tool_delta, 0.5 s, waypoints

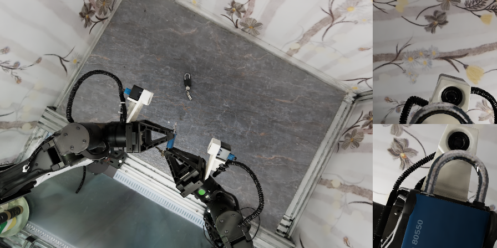R -33 492 -44, -68 -18 71, 13 92 36, 17. L -35 485 -2, 100 -3 0, -3 -99 -14, 37. Camera 920, 1 100 5, 100 -1 0

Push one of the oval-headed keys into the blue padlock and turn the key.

R511508502510508507483 L492493501486495494488
